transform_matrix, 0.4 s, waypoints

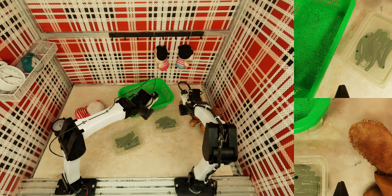R 415 -301 110, 53 11 -84, 18 -98 -1, 0. L 363 -72 182, 50 -36 -79, -71 -70 -13, 0. Camera -122 -65 877, 64 0 -77, -1 -100 -1
right matrix: 0.830 0.185 0.526 0.415 0.152 -0.983 0.106 -0.301 0.536 -0.008 -0.844 0.110; gripper: 0.000
left matrix: 0.504 -0.705 0.498 0.363 -0.623 -0.697 -0.356 -0.072 0.598 -0.131 -0.791 0.182; gripper: 0.000

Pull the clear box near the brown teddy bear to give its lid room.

right matrix: 0.830 0.186 0.526 0.415 0.153 -0.983 0.106 -0.301 0.536 -0.008 -0.844 0.109
left matrix: 0.510 -0.727 0.460 0.355 -0.657 -0.674 -0.337 -0.072 0.555 -0.131 -0.822 0.176
